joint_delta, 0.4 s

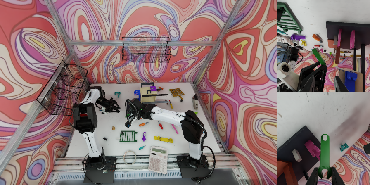R joints 55 113 87 -24 6 -101, 316 110 126, 45 45 -77, 31 74 60, 20. L joints 5 114 90 -82 48 -79, 330 205 145, -12 -77 -63, 99 -4 -15, 30. Camera -123 65 890, 64 -2 -77, -2 -100 1

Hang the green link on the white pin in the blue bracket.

R500503502498501502480 L521562507422572401499
